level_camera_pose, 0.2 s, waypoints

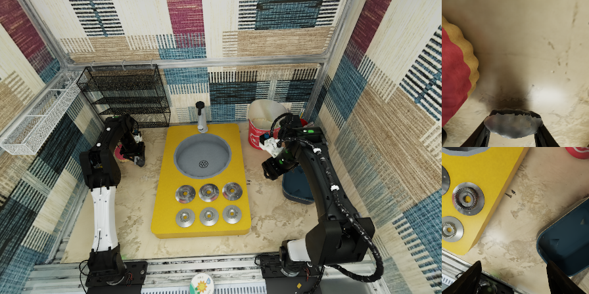R 177 631 418, -15 96 24, 85 0 53, 71. L -427 822 622, 4 100 -2, 100 -4 6, 45. Camera 853, -2 77 64, 100 2 0
R544658355485596524585500553071 L393705405504600498600496506045

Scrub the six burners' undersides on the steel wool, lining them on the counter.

R544658354485596523585500553071 L393707403504600492600496508041
